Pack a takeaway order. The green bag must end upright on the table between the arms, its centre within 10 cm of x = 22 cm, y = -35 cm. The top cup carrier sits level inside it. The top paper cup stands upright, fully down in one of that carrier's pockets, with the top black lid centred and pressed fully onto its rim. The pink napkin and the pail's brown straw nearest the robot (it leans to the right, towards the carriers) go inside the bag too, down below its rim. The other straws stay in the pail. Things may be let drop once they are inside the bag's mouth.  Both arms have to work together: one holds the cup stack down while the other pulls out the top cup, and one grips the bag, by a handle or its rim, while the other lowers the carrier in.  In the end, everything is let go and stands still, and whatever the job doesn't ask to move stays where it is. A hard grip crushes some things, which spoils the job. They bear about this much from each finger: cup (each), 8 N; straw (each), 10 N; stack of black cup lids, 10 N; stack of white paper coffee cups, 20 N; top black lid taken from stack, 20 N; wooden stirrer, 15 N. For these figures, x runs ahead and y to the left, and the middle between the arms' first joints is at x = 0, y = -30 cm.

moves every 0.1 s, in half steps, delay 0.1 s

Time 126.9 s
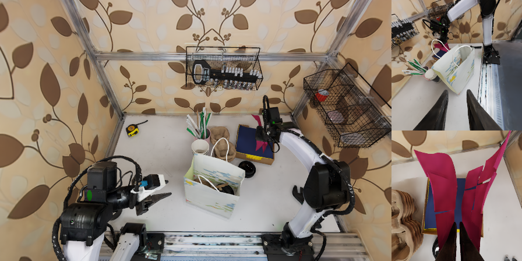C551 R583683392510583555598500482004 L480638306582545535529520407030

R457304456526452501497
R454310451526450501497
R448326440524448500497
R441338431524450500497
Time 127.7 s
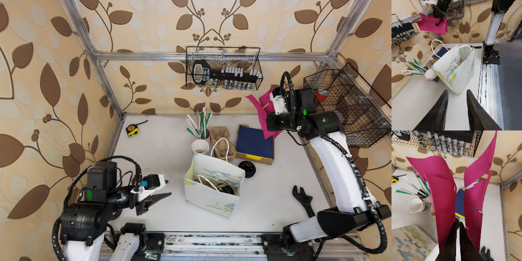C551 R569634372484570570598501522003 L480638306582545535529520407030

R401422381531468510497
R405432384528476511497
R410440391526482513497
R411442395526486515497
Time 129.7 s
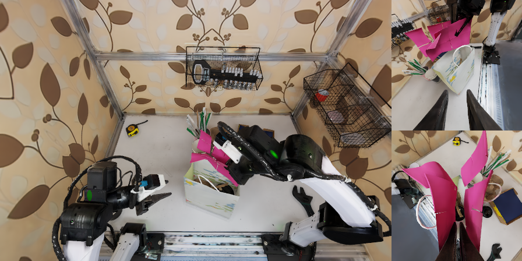C551 R524634322457582538565499576003 L480638306582545535529520407030

R487490502503498507497
R491492503
R496496501
hold
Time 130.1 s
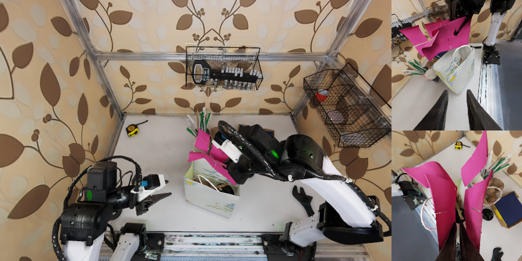C551 R523632322455580538564500577003 L480638306582545535529520407030

hold
hold
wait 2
R502514500
R502528500498500498497
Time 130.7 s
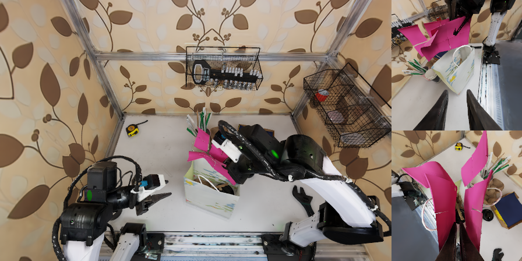C551 R522632322454580538564500577003 L480638306582545535529520407030

R502554500
R504564501496500497497
R504568501496500497497
R499562504
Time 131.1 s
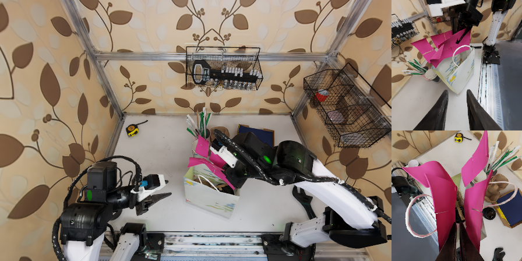C551 R523642321458583536564499577003 L480638306582545535529520407030

R499562506498498502497
R499562506498496502497
R497560506498492500497
R499556508498490500497
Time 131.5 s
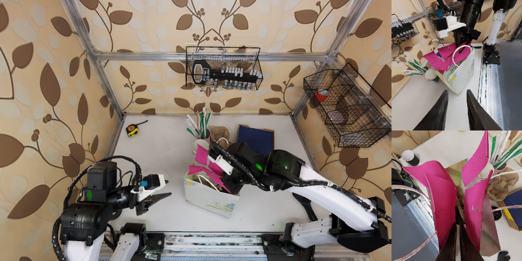C551 R522654321459585533562500578003 L480638306582545535529520407030

R501538508500492500497
R503530507500490502497
R503526507500488502497
R507528505498488500497
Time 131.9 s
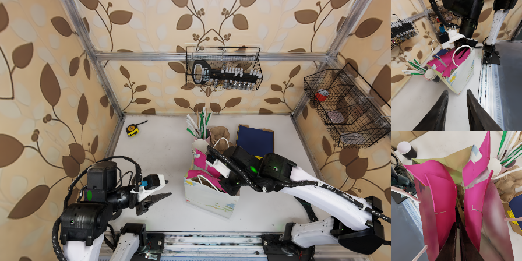C551 R522661322459586530559499581003 L480638306582545535529520407030

R508528503498488498497
R506520501498490498497
R506520499498492498497
R508520499498492498497
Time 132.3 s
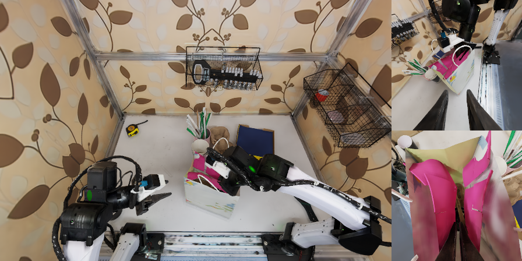C551 R522664322458587528554499584003 L480638306582545535529520407030

R510526502496492497497
R512528502496492497497
R510522502496494497497
R508516499
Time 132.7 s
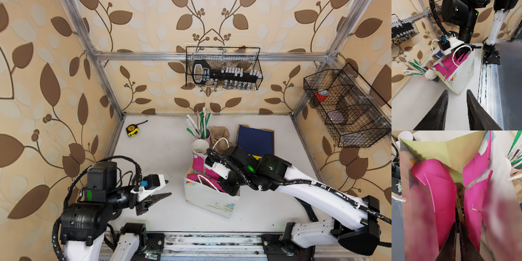C551 R522667323458587526551499586003 L480638306582545535529520407030

R509510497
R510510500498500498540
R510512500498500498540
R510508500498500498532
